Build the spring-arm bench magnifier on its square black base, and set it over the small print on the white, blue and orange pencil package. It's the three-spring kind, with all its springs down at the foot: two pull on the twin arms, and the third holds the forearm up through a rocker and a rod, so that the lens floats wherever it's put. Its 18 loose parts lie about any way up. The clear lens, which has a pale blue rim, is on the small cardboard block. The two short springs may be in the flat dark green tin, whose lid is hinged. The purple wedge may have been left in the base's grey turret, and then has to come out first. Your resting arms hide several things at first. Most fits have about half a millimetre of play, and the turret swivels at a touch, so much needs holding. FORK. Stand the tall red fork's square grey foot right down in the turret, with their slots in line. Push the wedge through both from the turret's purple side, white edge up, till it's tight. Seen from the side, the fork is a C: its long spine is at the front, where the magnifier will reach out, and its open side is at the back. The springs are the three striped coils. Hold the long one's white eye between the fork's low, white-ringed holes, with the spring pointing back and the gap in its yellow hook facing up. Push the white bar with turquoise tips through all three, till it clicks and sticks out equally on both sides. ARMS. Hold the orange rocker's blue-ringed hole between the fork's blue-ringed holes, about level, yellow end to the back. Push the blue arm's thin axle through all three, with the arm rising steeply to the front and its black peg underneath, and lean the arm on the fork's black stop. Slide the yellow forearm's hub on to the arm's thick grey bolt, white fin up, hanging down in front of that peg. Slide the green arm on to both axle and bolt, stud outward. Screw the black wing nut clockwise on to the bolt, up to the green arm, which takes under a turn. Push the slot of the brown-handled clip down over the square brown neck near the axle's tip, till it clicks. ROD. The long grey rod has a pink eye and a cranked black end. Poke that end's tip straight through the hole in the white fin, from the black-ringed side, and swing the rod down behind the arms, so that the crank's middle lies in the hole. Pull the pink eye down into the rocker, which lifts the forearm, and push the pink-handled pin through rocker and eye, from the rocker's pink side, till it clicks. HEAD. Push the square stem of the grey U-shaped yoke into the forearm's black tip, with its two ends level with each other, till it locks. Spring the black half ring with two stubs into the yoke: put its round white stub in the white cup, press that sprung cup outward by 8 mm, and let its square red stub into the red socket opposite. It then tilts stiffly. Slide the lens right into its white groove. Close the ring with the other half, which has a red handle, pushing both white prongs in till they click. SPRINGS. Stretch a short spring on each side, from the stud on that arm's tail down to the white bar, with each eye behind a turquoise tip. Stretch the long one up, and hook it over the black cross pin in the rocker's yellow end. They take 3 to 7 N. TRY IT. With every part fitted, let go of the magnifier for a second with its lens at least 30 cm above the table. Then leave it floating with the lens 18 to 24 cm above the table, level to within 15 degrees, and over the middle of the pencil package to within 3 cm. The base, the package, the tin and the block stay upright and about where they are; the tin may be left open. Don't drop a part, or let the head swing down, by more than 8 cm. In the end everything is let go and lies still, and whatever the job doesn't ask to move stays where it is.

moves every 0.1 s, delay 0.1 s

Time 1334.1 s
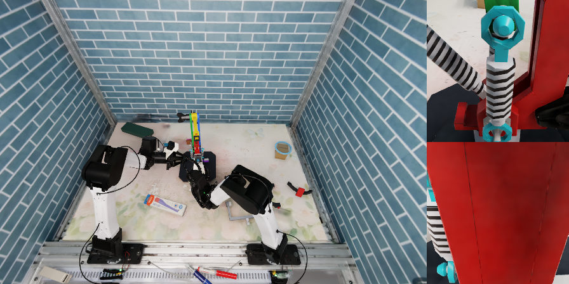C550 R483697384487524596599501513022 L470697389597520511511501401019

L505501500
L506501501
L507501501
L509502501501499501500
L509502501
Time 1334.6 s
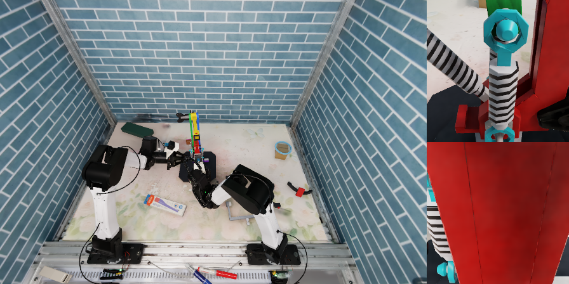C550 R483697384485525596599500516022 L471696389597520512512501401019

L509502501
L508502502
L506502502
L504502501
L503502501
